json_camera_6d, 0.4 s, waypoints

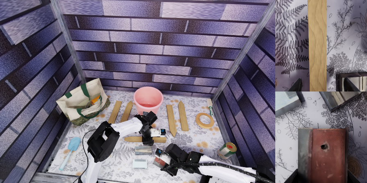R 167 433 783, -36 49 79, 49 -62 61, 62. L 88 323 874, 35 68 64, -2 69 -72, 62. Camera 885, 1 -70 -71
{"right": {"position": [0.167, 0.433, 0.783], "rotation": [-0.793, -0.609, 0.015, 0.489, -0.621, 0.612], "gripper": 0.062}, "left": {"position": [0.088, 0.323, 0.874], "rotation": [0.938, -0.236, -0.253, -0.022, 0.691, -0.722], "gripper": 0.062}}

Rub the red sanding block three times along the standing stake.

{"right": {"position": [0.175, 0.437, 0.782], "rotation": [-0.802, -0.595, 0.053, 0.496, -0.615, 0.613], "gripper": 0.077}, "left": {"position": [0.137, 0.327, 0.880], "rotation": [0.993, -0.077, -0.086, -0.008, 0.699, -0.715], "gripper": 0.063}}
